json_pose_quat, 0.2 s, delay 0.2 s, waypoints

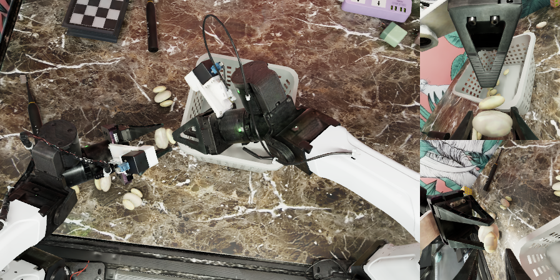R 247 41 181, 8 86 -51, 56 -46 -69, 29. L 243 89 160, 41 -87 -26, -81 -22 -54, 41. Camera -10 -7 883, 33 0 -94, -1 -100 -1
{"right": {"position": [0.247, 0.041, 0.181], "rotation": [0.462, -0.836, -0.234, -0.179], "gripper": 0.029}, "left": {"position": [0.243, 0.089, 0.160], "rotation": [0.160, 0.515, -0.603, 0.588], "gripper": 0.041}}

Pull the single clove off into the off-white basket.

{"right": {"position": [0.247, 0.058, 0.170], "rotation": [0.484, -0.825, -0.238, -0.167]}, "left": {"gripper": 0.000}}
